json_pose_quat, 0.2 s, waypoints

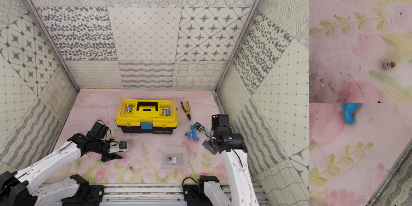R 186 -344 196, 42 -20 -89, 60 -68 44, 54. L 159 125 106, 5 -59 -80, -100 -3 -3, 34. Camera -140 -52 873, 65 -1 -76, 0 -100 0
{"right": {"position": [0.186, -0.344, 0.196], "rotation": [0.177, 0.901, 0.362, 0.160], "gripper": 0.054}, "left": {"position": [0.159, 0.125, 0.106], "rotation": [0.206, 0.678, -0.665, 0.236], "gripper": 0.034}}

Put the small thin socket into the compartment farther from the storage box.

{"right": {"rotation": [0.176, 0.899, 0.367, 0.160]}, "left": {"position": [0.142, 0.119, 0.097], "rotation": [0.238, 0.666, -0.655, 0.266], "gripper": 0.035}}
